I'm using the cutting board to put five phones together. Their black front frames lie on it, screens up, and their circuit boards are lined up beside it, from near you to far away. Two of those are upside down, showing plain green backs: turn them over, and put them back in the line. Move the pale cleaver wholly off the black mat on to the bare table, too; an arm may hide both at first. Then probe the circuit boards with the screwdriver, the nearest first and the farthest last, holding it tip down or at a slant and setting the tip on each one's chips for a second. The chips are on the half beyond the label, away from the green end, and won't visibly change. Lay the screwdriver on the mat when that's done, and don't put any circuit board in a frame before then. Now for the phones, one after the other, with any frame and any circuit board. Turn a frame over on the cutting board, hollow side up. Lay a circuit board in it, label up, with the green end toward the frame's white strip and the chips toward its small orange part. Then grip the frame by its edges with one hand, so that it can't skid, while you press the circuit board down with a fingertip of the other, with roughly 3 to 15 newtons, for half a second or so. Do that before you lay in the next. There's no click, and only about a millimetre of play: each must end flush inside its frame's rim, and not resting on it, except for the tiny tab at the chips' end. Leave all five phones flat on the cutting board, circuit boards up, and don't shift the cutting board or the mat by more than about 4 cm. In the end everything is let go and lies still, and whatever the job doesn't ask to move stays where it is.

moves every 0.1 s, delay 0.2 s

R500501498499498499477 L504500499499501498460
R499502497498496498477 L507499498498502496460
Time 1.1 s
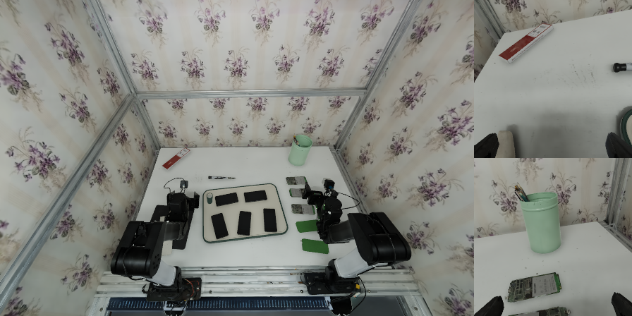C549 R593693379510513599599507489090 L434704377484541590598521508091

R497505492495490494487 L517498495495505490472
R496506488493485491500 L526493493493508485493
R494508484491481489500 L535490493492511480500
R490512483489477487500 L540490493490512477500
R487518481487475486500 L542494491488512476500
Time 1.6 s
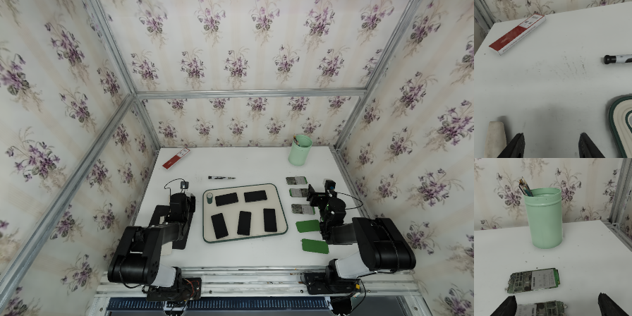C549 R594692376502517599600501497068 L438704374493548587599512502045

R485522480485473486500 L543497489486513476500
R484522480485473487500 L543497487486513475500
R484519481485472487500 L544494487486513475500
R485514482487472487500 L545492487487513475500
R485513480487472487500 L545489488487513475500
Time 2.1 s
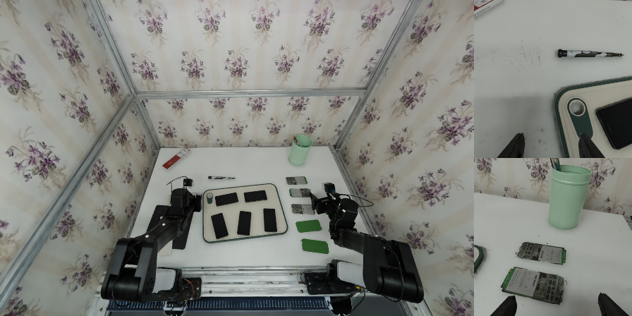C549 R593697370481533593596487524068 L452704370518560578598484489045

R485515478487472487500 L544487487488513474500
R485516476486472488500 L544486487488513474500
R486515475486472488500 L545487487487513474500
R487515474486473489500 L546487487487514474500
R487516473486473489500 L545488488487514474500
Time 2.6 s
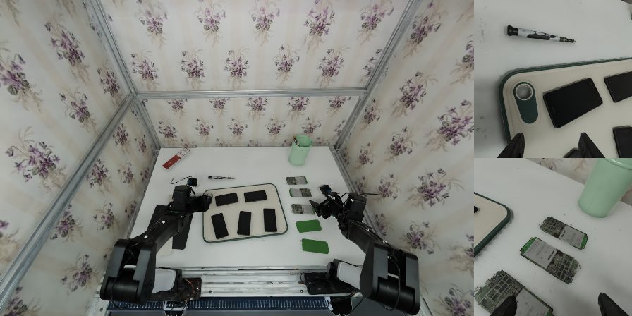C549 R591700366465548580584478550068 L464702366543562566589458482045

R487518471485473490500 L544488487487514474500
R488517470485473490500 L544486487488514474500
R489515470486474490500 L544483488489513474500
R489514469486474490500 L544479490490513474500
R491514469486475490500 L544477492491513474500
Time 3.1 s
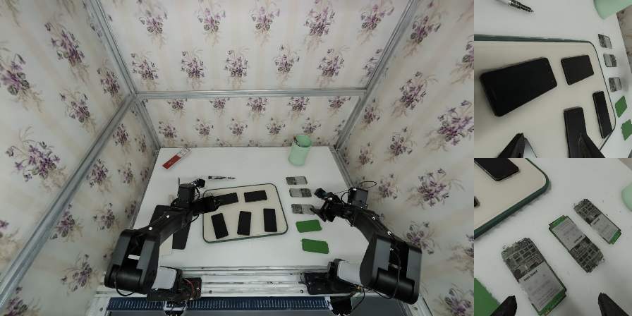C549 R589705359452567557558475578068 L480702360569556545569430482045

R492514470485475489500 L543476492491513473500
R492513469485475489500 L543476492491514473500
R491510469484475488500 L542475492492514473500
R492509468484475488500 L542476491492514473500
R493507469484476489500 L539475490492513474500
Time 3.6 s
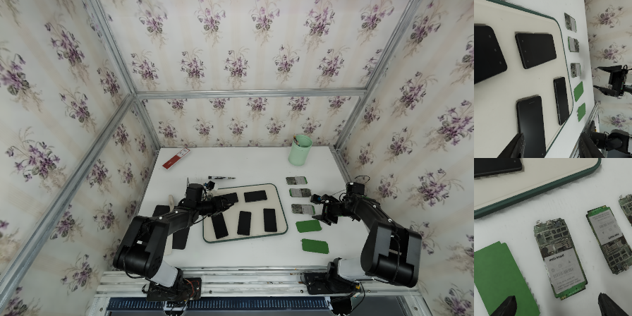C549 R588709352451581534530479593068 L495700356588540527544411488045

R494507469484479490500 L535477489493512476500
R495506472486483492500 L527479490495510479500
R495505474487485494500 L522481491496509482500
R496505477488488495500 L519481492497508485500
R496505480489489496500 L516482491498508487500
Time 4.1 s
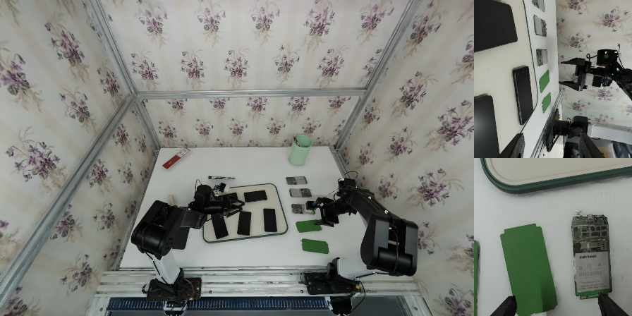C549 R586711347457589515507487599068 L506697354597521515521402496045

R496504481490491497500 L514485492499507489500
R497503483491492498500 L512487493499506490500
R497501485492494499500 L509489494500505492500
R496502486492494499500 L509489494501505493500
R495502486492494499500 L510489494501505493500
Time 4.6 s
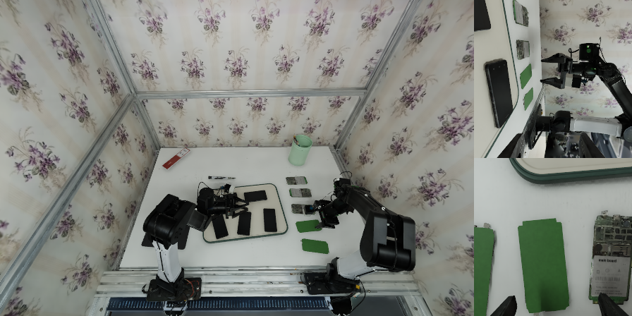C549 R586713344462592506496493600068 L511695352599509509509400501045

R495502486492494499500 L510491494500505493500
R496501487493496500500 L507493495501505495500
R497500488493497501500 L504492498502504496500
R496499488493498501500 L503491499503503497500
R496499488493498502500 L503492500503502497500
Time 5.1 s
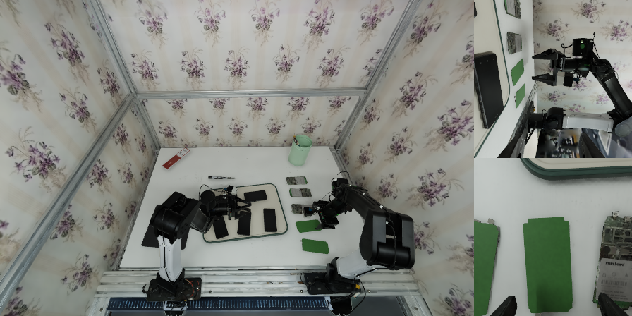C549 R586714343464593502492494600068 L513694350600503506503400505045

R496498488494498502500 L503494500503502498500
R496498488494498502500 L502495499503502499500
R496498490494498502500 L502497499
R497499492495499501500 L501499499
R497499495497499501500
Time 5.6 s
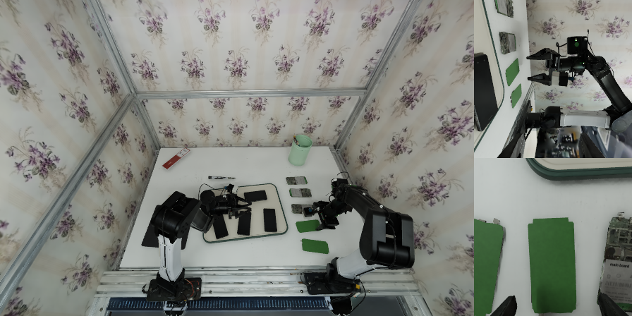C549 R586714341464593499491497600068 L514692351600501504501400502045

R498499496
R499499498
hold
hold
hold
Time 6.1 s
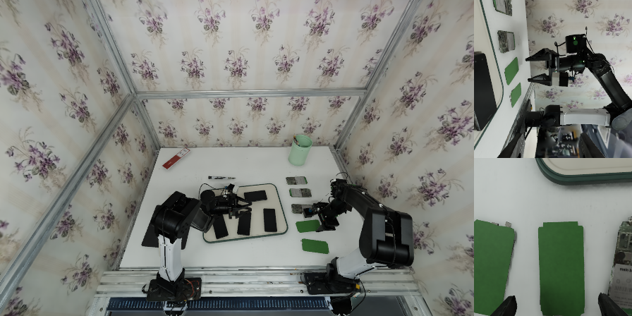C549 R585714340463593496490501599068 L514692350600501503501400502045

R500508503
R500515504
R500518505
R500520504
R500518504
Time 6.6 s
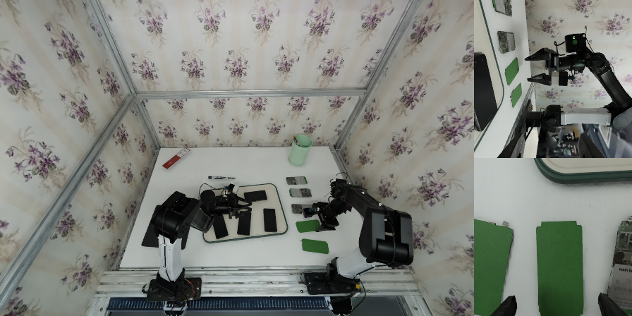C549 R585716340463593495490501599068 L514692350600501503501400501045

R500517504
R500516503
R500515503
R500514503
R499513502
